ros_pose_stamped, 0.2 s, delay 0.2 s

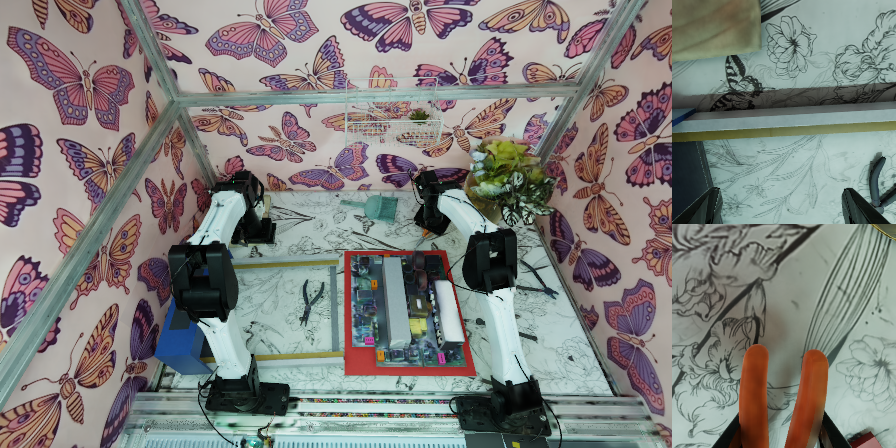R 530 -198 38, 26 -16 -95, -53 -85 0, 43. L 379 336 132, 13 1 -99, 5 -100 0, 74. Camera -154 45 885, 63 7 -77, 7 -100 -4
right_pose: {position: {x: 0.5299, y: -0.1976, z: 0.0380}, orientation: {x: 0.950, y: -0.271, z: 0.147, w: 0.044}}
right_gripper: {position: 0.0430}
left_pose: {position: {x: 0.3795, y: 0.3361, z: 0.1321}, orientation: {x: -0.997, y: -0.025, z: -0.066, w: 0.001}}
left_gripper: {position: 0.0738}

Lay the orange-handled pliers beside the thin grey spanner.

right_pose: {position: {x: 0.5220, y: -0.1986, z: 0.1354}, orientation: {x: 0.900, y: -0.390, z: 0.192, w: -0.021}}
right_gripper: {position: 0.0000}
left_pose: {position: {x: 0.3794, y: 0.3360, z: 0.1322}, orientation: {x: -0.997, y: -0.025, z: -0.066, w: 0.001}}
left_gripper: {position: 0.0739}
